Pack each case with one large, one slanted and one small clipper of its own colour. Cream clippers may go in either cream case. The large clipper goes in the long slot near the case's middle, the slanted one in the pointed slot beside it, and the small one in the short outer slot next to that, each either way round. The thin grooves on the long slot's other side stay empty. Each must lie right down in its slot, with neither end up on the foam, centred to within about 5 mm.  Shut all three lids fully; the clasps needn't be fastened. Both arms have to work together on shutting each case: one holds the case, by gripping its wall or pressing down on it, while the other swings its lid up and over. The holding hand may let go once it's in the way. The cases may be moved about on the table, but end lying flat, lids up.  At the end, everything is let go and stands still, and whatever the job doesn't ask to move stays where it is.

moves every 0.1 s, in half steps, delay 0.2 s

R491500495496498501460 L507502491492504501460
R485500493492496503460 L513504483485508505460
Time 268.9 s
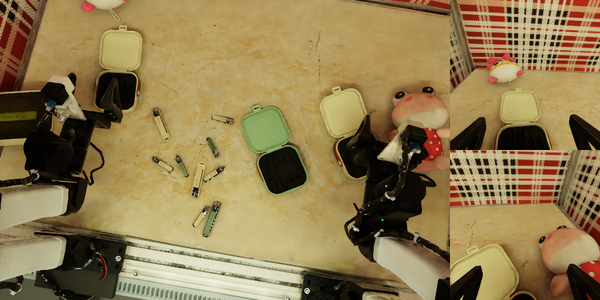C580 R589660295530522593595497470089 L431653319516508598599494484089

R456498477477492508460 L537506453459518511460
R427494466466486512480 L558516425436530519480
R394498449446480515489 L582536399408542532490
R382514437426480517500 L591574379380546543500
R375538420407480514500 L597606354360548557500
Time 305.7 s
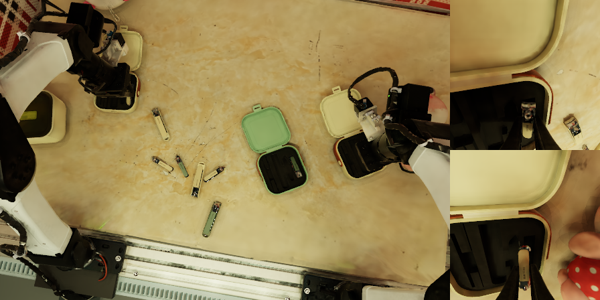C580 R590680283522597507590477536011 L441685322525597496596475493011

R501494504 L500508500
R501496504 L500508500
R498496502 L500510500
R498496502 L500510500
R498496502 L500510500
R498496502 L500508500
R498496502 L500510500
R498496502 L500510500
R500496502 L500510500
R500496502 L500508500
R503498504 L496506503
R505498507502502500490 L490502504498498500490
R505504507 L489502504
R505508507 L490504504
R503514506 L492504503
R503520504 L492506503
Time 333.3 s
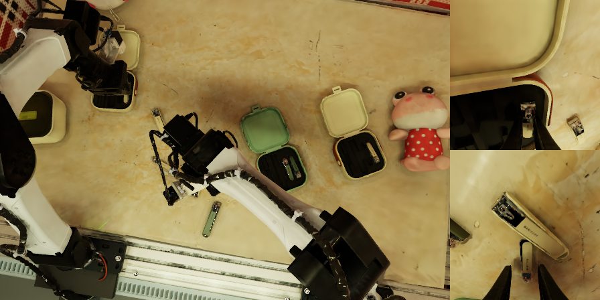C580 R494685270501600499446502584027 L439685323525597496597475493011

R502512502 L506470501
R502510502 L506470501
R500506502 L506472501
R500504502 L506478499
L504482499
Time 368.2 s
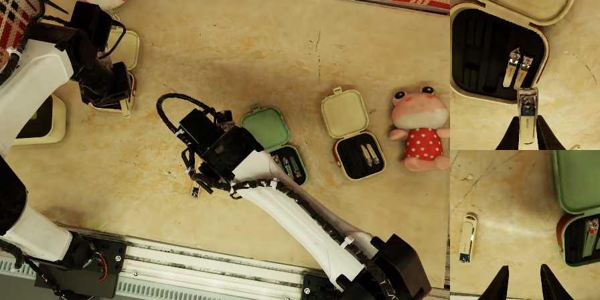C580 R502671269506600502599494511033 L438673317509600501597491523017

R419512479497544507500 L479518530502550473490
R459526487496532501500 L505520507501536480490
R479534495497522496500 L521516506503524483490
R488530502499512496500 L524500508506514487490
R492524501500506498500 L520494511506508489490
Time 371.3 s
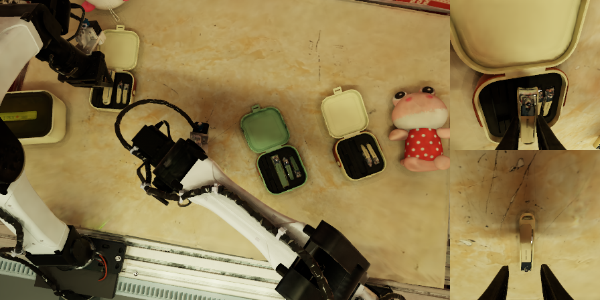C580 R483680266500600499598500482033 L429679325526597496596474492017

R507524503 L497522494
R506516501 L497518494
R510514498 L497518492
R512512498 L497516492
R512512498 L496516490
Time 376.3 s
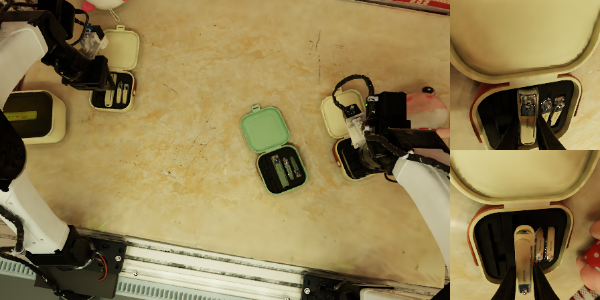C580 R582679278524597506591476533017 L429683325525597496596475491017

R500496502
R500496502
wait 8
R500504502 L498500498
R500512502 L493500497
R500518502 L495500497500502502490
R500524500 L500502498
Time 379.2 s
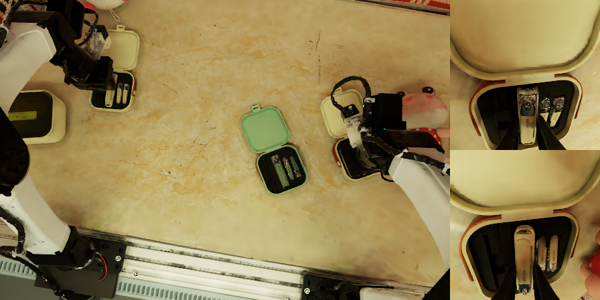C580 R582682279524597507591475532017 L429683325515599497598485490017

L502504498
L502504498
L502504498
L502504498
R493500497 L494500499497498492490
R487502496500498500490 L486496500497496484490
R491502495498498502490 L484498503497498480490
R493504495498500502490 L487498504498498478490
R496502499497500509490 L496502503498500486490
R498504498494500515490 L507506503499504492490
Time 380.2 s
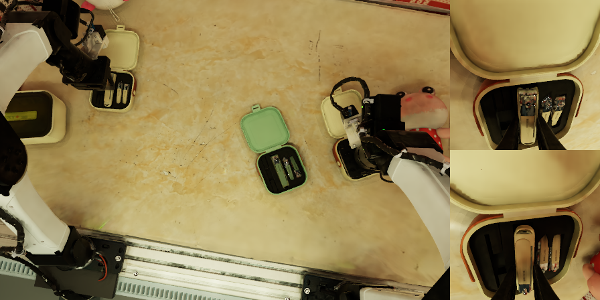C580 R582683279524597506592475531017 L428683325518598498598482491017

R500504500495500517490 L511508502498504500490
R501500506495498517490 L509508503499502506490
R497498507496496513490 L509508503499502506490
R495498505497494509490 L505508503
R495496505499494504490 L496508503
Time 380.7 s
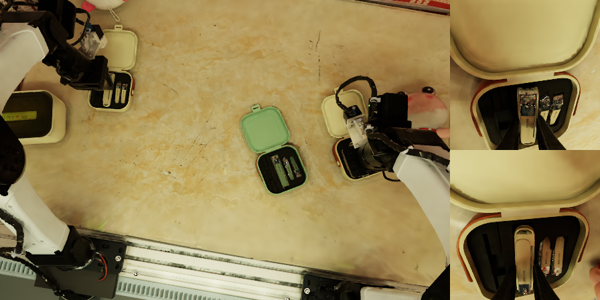C580 R582684278518598504594482530017 L428682325519598497598480491017

R497496505 L492506503
R497496505 L494506501
R499496504 L494506501
R499496504 L496506501
R499496504 L498506502
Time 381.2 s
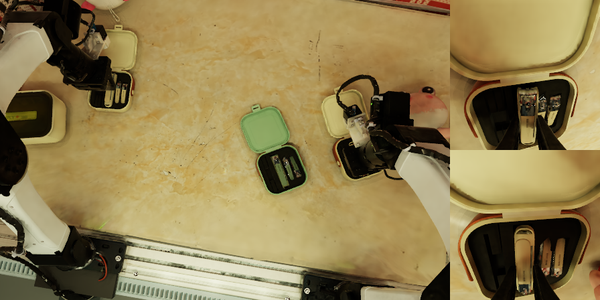C580 R582684279516599503594483531017 L429682325518598497598482490017

R501498504 L500506502
L500506502
L500506502
L500506502
L500504500
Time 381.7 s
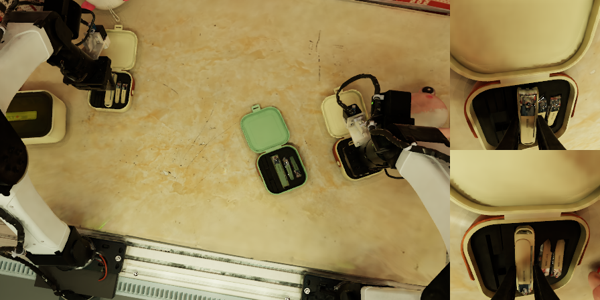C580 R582683279515599503593484533017 L429683325518598497598482490017

L500504498
L500504498
L500504498
L500504498
L500504498
R500500500500502500514 L500496498
R500500500500502500506 L500488498
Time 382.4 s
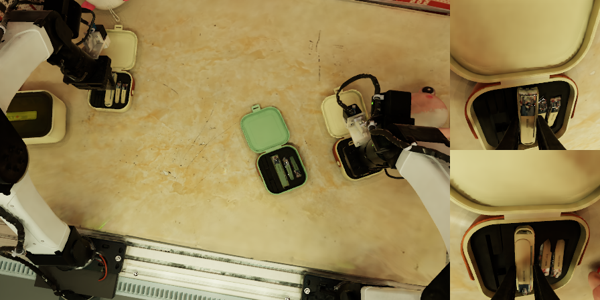C580 R582683279515599503593484533017 L429683325518598497598482490017

R498494500 L502478498
R498488498 L502466500500500498490
R497476496498502502500 L502466500501500494490
R495464495499506504500 L504468499502500489490
R495446495496514513500 L504468501504500487490
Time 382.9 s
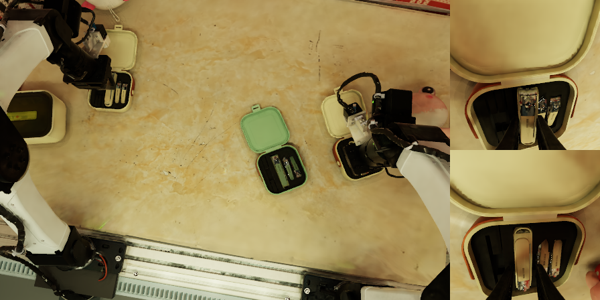C580 R582683280515599504593484533023 L429682325518598496598482490017

R497432494495522521500 L505470503504500487490
R497436492496524525500 L505470505504502489490
R491452485494524525500 L505472505505504493490
R484474478491516520500 L505472507507504495490
R482486481494510513500 L505470507507502495490
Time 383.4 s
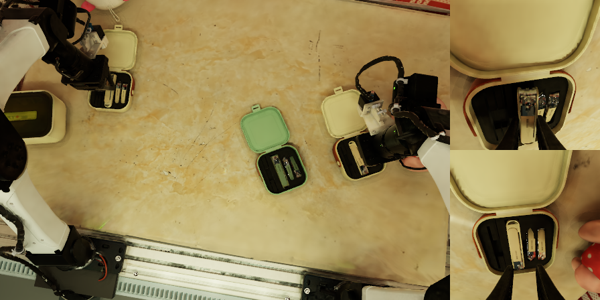C580 R584673282508600502597492524023 L429682325523597494597477492017

R485492486495504509500 L503470508508502497490
R490496490497504507500 L503470508508502497490
R491494493 L501474506506502499490
R493494495 L501476504
R495494497 L499480504
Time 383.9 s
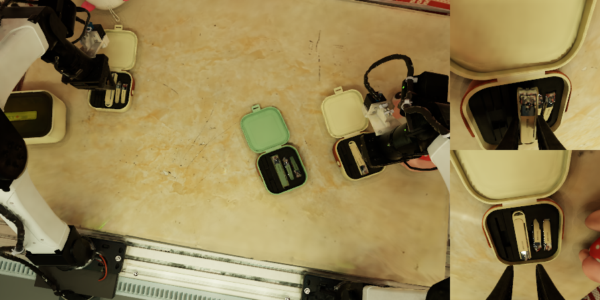C580 R582671280501600498598499519023 L429681325525597494596475491017

R496496499 L499482504
R498496500 L499488504
R500496500 L500496502
R500496500
R500496500
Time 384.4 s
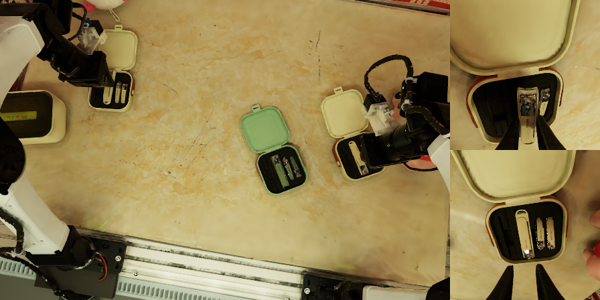C580 R582671279500600498598501518023 L429678325525597496596475490017

R500496500
R500496500
hold
hold
hold
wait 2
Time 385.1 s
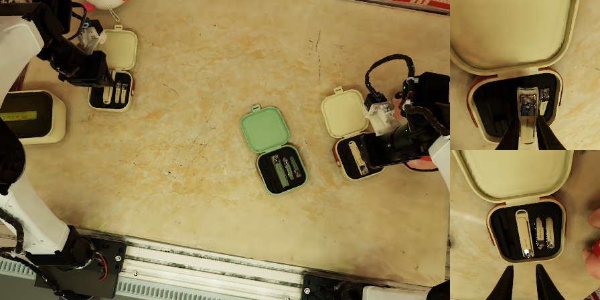C580 R582671279500600499598500518023 L429678325525597496596475490017

L491506497500498500490
L485510496500496500490
L485512496
L489514494
L495514495
L499516494
L499520494
L499524494
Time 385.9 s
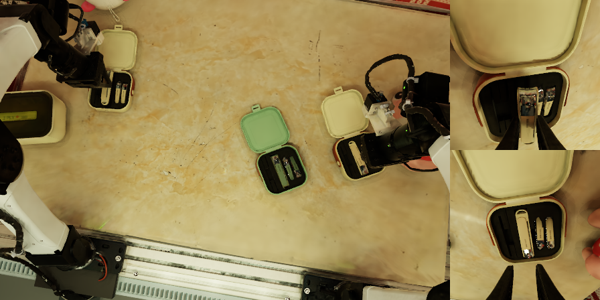C580 R582671279500600499598500518023 L428679325525597496596475492017

L497522496
L497520496
L497518496
L499518494
L499518494
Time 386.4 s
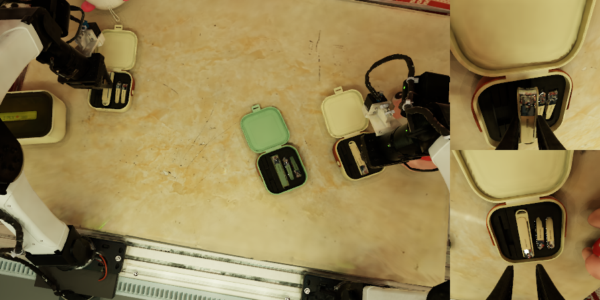C580 R582671279500600499598500518023 L428680325525597497596475492017

L499518492
L499516492
L499514492
L497510496
L498508498
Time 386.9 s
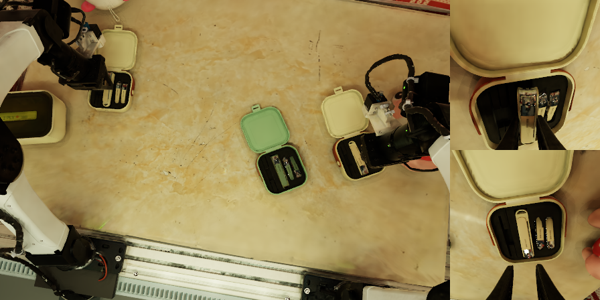C580 R582671279500600499598500518023 L428681325525597497596475492017

L498506498
L500506498
L500506498
L500506498
L500506498
L500506498
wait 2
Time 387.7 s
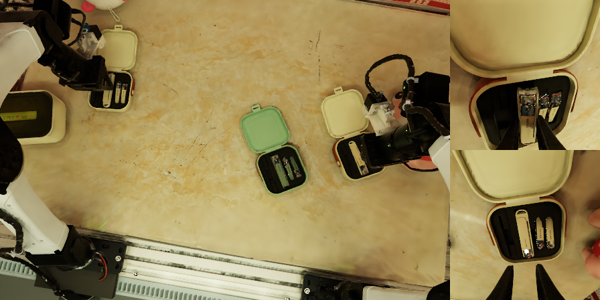C580 R582671279500600499598500518023 L428682325525597497596475492017

hold
L496502503
L492502503
L494502503
L499500504501502504490
L503498506504502510490
L505500505503504516490
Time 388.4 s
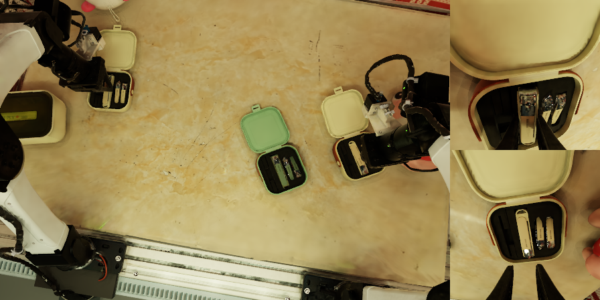C580 R582671279500600498598500518023 L427683324525597495597475493017

L503500506503502520490
L505500503503502520490
L505500503503502516490
L505498503504502511490
L505498503503502508490
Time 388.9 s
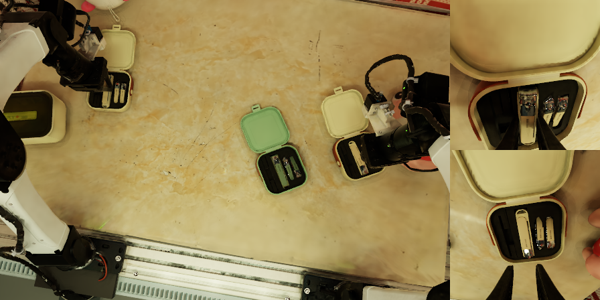C580 R582671279500600498598500518023 L427684325519598496598480493017

L505498503503502506490
L505498503503502506490
L505498503
L505498503
L504498501
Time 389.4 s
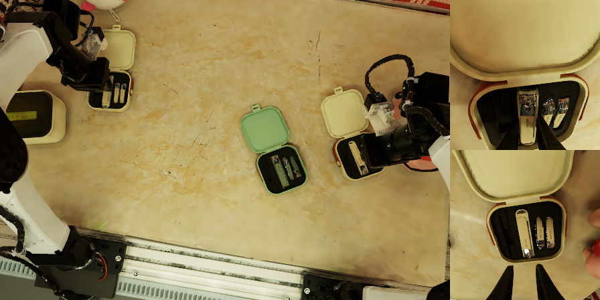C580 R582671279500600498598500518023 L427684325515599496598484492017

L504498501
L504498501
L504498501
L502498502
L502498502
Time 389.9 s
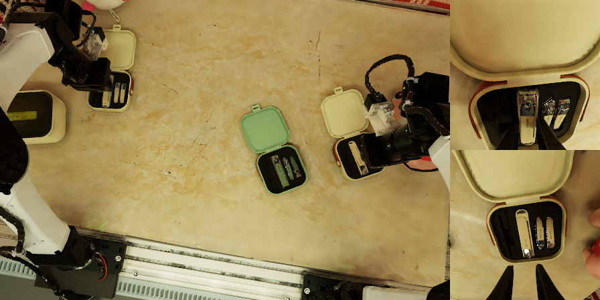C580 R582671279500600498598500518023 L427684325513599497599486492017

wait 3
R496500499502494500500 L502498500500500498514
R489500496502490500500 L502498500500500498506
R467498485504470499500 L500492500
R446492481506452501500 L492488501
R409488469511424502500 L491474497500494502500
R388488460513404504500 L489460498502490502500
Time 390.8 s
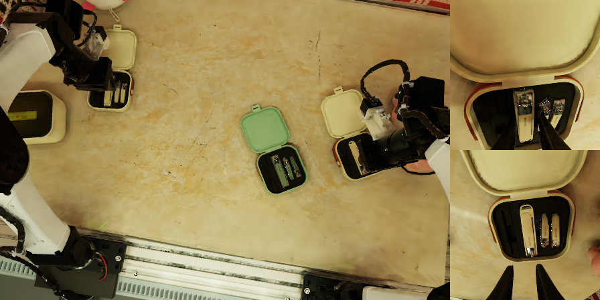C580 R579672277500600497597501524023 L428684325515599497598485491023

R368490450512384508500 L494440491507464505500
R357490447512374512500 L497420484514438508500
R351492446511368514500 L501424471519400515495
R348494443507366517500 L503440469522372523495
R346494439505366517500 L501466469522352531500
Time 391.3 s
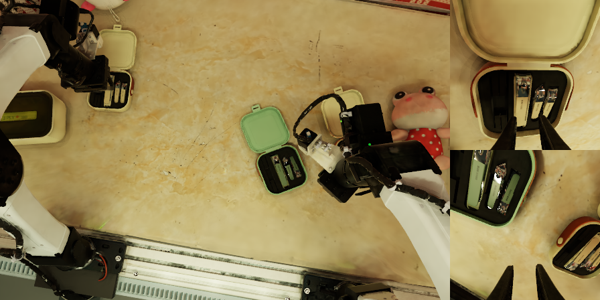C580 R556670266498600501562500578023 L429678323514599502599486507022

R347494437501366518500 L494482475521338537500
R358494439499374518500 L484488476517334542500
R367494446497382517500 L475488474516334544500
R390494462494406515500 L467492471509356541500
R409496469494424513500 L465498472502378538500
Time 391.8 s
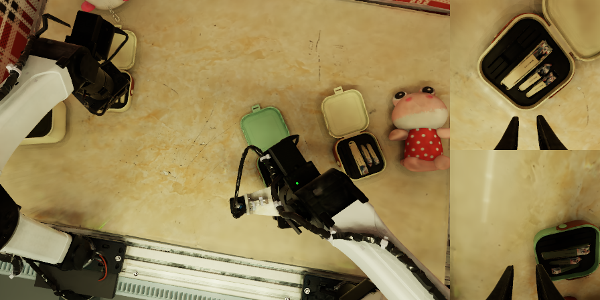C580 R527670253491600498481501598023 L435673316490599513565496576019

R441496478493450509500 L461512476499416531500
R460496482493466507500 L462520478498446525500
R476496488493480505500 L465514484497468521500
R484498491492488503500 L469508487497482519500
R486498490492492503500 L472506489495490517500
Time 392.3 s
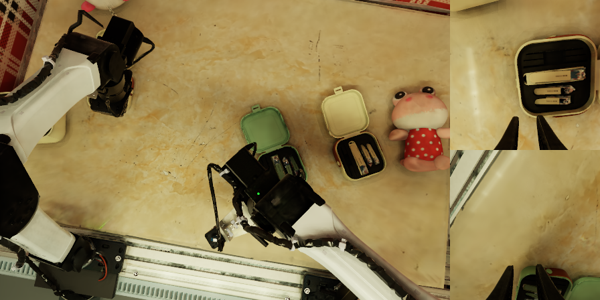C580 R514669249488599493445499584023 L434675313473596505514499599019

R488498490492494503500 L474504488494494515500
R486498490494496503500 L474504488494496515500
R488498492494496503500 L476504488494496515500
R488500492494496501500 L476502488494496515500
R493500495 L478502488494498513500
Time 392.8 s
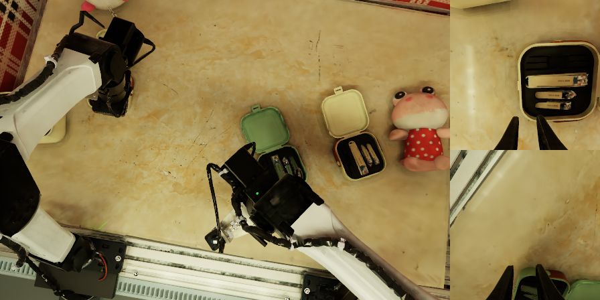C580 R513669249487599492443499582023 L434676313472596504509498600019

R497500496 L484500489493500509500
L488498492495500505500
L493500495
hold
hold
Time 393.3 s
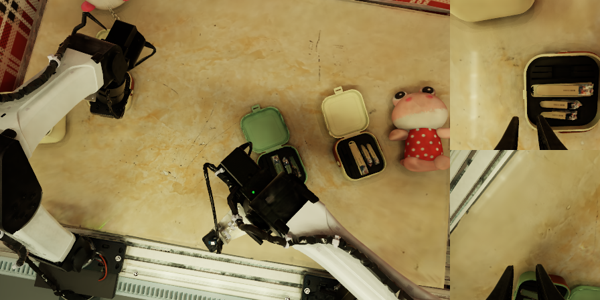C580 R512669248487599490442501581023 L431676312466594502508501600019

hold
L503498504
L503498504
L503498504
L503498504
L503498504
L505498503
L502498502
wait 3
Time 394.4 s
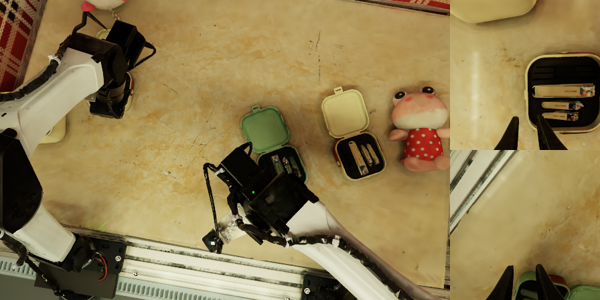C580 R512669248487599490442501581023 L431676312466594501508502600019

L502506500
L502512502
L504524501502498498500
L504534501
L502538500
L502536498
L502534500
L502532500
L502528498
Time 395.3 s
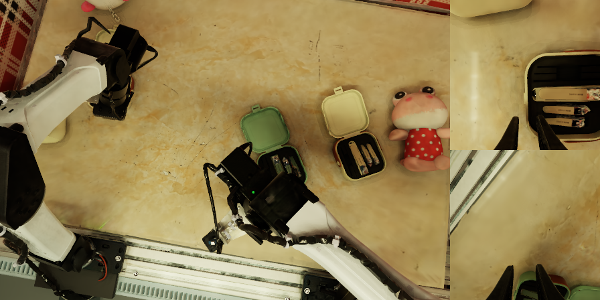C580 R512669248487599490442501581023 L431680312466594501508502600019

L502524498
L502518498
L502514498
L501514494
L501514494
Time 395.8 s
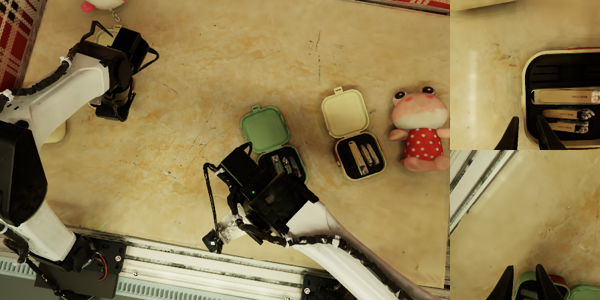C580 R512669248487599490442501581023 L431683312466594502508501600019

L501514494
L501510496
L502506498
hold
hold
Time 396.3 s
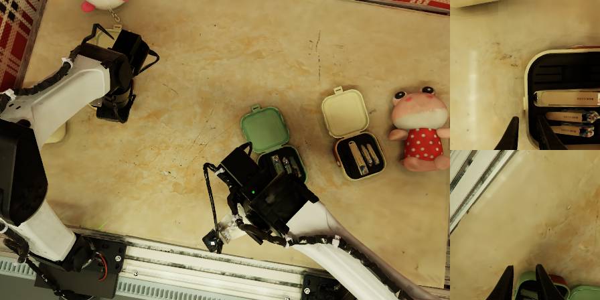C580 R512669248487599490442501581023 L431684312466594502508501600018

hold
hold
hold
L502502500500500500482
L500502500500500500482
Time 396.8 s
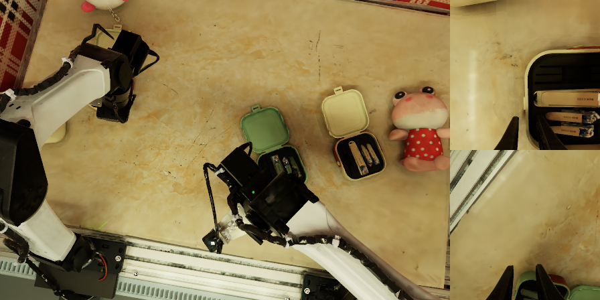C580 R512669248487599490442501581023 L431684312466594502507501600018

L499494494496500501495
L499484494
L501468494
L501452494
L499444496
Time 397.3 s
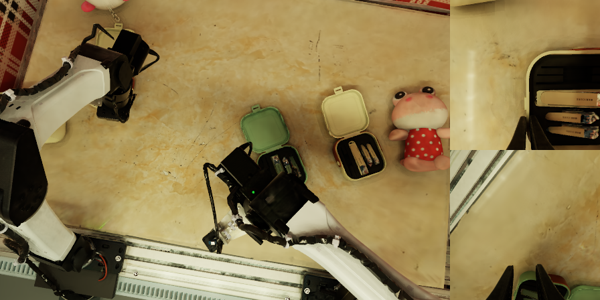C580 R512669248487599490442501581023 L431684312466594503507500600003

L498438502
L497440509506504501498
L500444510508506501498
L503444504510516500498
L504444499511524502498
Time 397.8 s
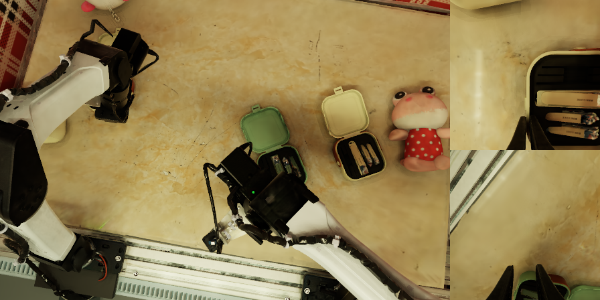C580 R512669248487599490442501581023 L431682310467594497507506600003

L508446486511540502498
L515452481513554502498
L521456478512570500498
L525458481514582500498
L530460487516596499498
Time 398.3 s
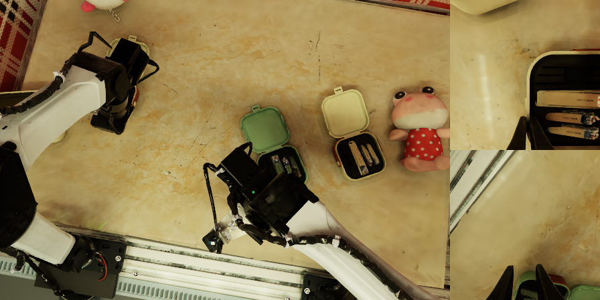C580 R512669248487599490442501581023 L433680303468595501525508597003

L537464490518606499498
L544468495518614497498
L551470501517616495498
L560470508517618493498
L569470512517620493498
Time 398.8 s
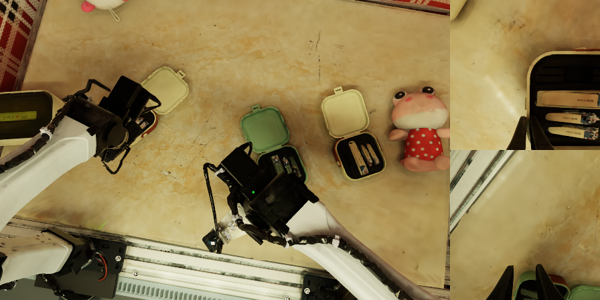C580 R512669248487599490442501581023 L437679292474596515570508571003

L580466515519622491498
L586462516519622491498
L596458516518620489498
L602458517518620489498
L606460514516614487498
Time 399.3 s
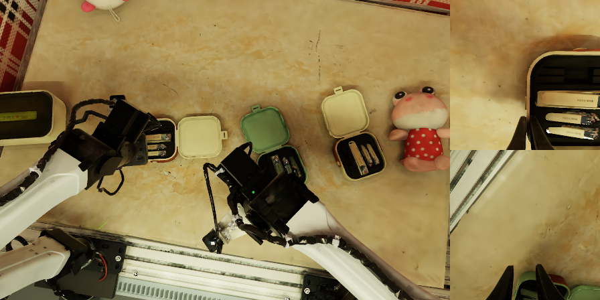C580 R512669248487599490442501581023 L446680286493597524600505509003

L606460514516610487498
L602460517516596487498
L601458521518586485498
L590462525517568483498
L579466525517556483498
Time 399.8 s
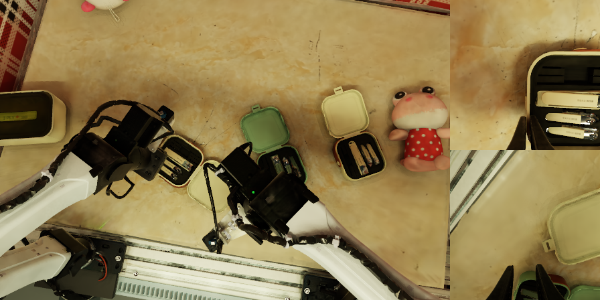C580 R512669248487599490442501581023 L459680282511598519584501445003

L566478527515540483498
L557486527515528483498
L550484530515518483498
L541482527516512485498
L534480523512510488498
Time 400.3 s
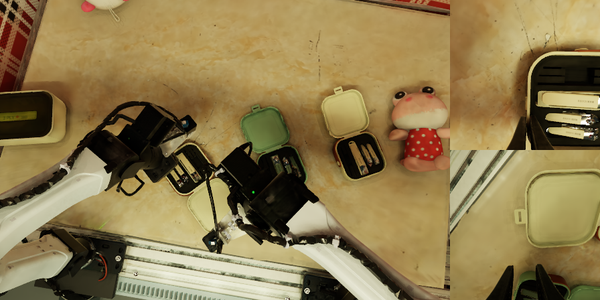C580 R512669248487599490442501581023 L468682281519597515563499422003

L530480519510508488498
L527478518510506488498
L527478518510506488499
L525478516509506490498
L525478516509506490499
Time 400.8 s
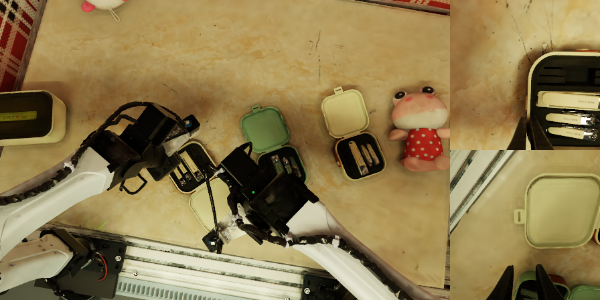C580 R512669248487599490442501581023 L469683282521596516561500421003

L523478516509504490499
L521478517509502490499
L519480515507502493499
L515480514505500495499
L510484510505500495499
